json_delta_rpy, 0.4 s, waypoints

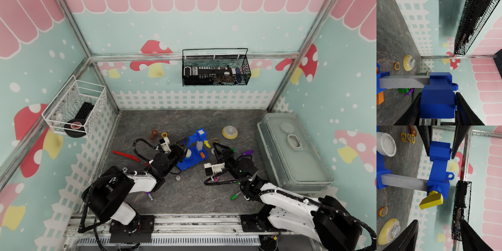R 286 -89 213, 84 53 -6, -3 15 99, 57. L 329 51 196, 80 -60 4, -4 2 100, 42. Camera -115 47 883, 63 -1 -78, -1 -100 0

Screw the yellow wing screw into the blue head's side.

{"right": {"position": {"x": -1.4, "y": 13.5, "z": -13.3}, "rotation": {"roll": -13.3, "pitch": -14.9, "yaw": -2.0}, "grip": 0.63}, "left": {"rotation": {"roll": 0.1, "pitch": -0.1, "yaw": 0.0}, "grip": 0.29}}
